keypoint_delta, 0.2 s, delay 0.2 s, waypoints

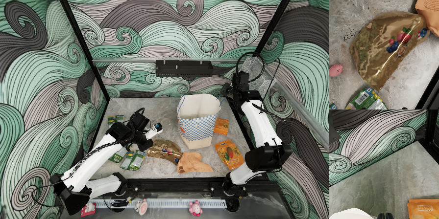R 373 524 607, 15 56 81, 90 27 -35, 3. L -75 653 332, 37 89 26, 51 4 -86, 30. Camera 887, 0 76 65, 100 0 0

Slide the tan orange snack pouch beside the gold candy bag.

R502505495499485507491483512 L500500500502500496498500504
